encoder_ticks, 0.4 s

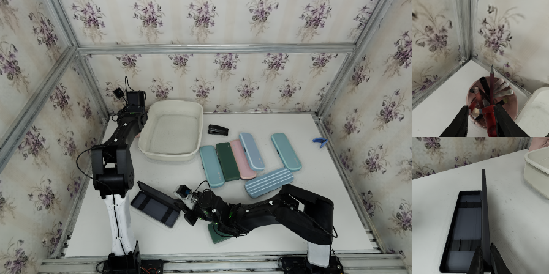R joints 65 112 50 38 4 4, 209 157 79, 44 82 -38, 88 -48 -2, 8. L joints 1 126 105 -15 -30 -25, 596 402 169, 69 52 -50, 63 -77 6, 29. Camera -147 67 878, 64 -2 -77, -2 -100 1
2789,3324,2620,2480,2097,2093,8,2054,3486,3247,1874,1707,1769,29

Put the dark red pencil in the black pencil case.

2790,3301,2611,2470,2064,2095,0,2069,3548,3298,1968,1742,1798,28
